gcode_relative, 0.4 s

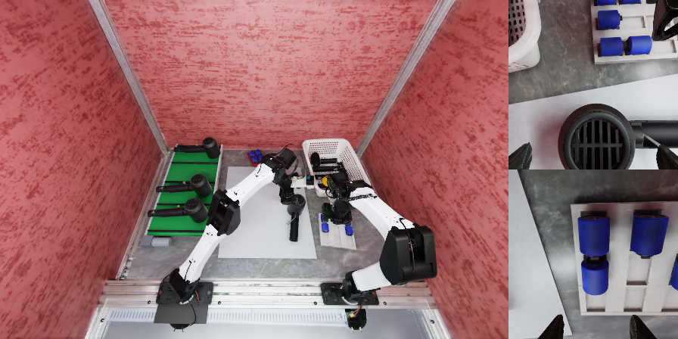R 253 -269 93, 1 0 -100, -13 -99 0, 45. L 355 -136 126, -13 -61 -78, -98 18 2, 90. Camera -119 57 893, 63 0 -78, 0 -100 1

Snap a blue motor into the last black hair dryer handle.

T1 G91 G1 X-2.7 Y-36.2 Z-7.2 A0.4 B3.3 C0.8 S45.1
T2 G91 G1 X-0.7 Y-8.8 Z-47.7 A0.7 B0.7 C1.2 S90.8
